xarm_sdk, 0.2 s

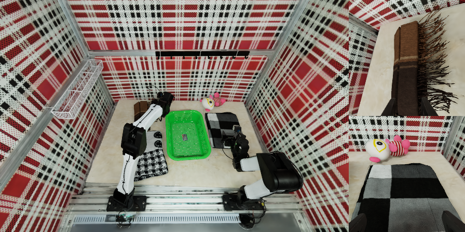R 375 -313 109, 96 -10 -26, -9 -99 4, 87. L 531 204 162, 57 52 -64, 15 -82 -55, 29. Camera -122 56 888, 64 -1 -77, -1 -100 0
right.set_servo_cartesian([374.7, -312.5, 109.3, 171.4, -74.9, 2.9])
right.set_gripper_position(850)
left.set_servo_cartesian([531.4, 203.5, 161.9, -139.4, -33.1, -14.8])
left.set_gripper_position(284)

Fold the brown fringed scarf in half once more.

right.set_servo_cartesian([374.8, -312.5, 109.5, 171.5, -75.0, 2.9])
left.set_servo_cartesian([527.0, 200.4, 154.7, -140.7, -32.0, -14.2])
left.set_gripper_position(292)
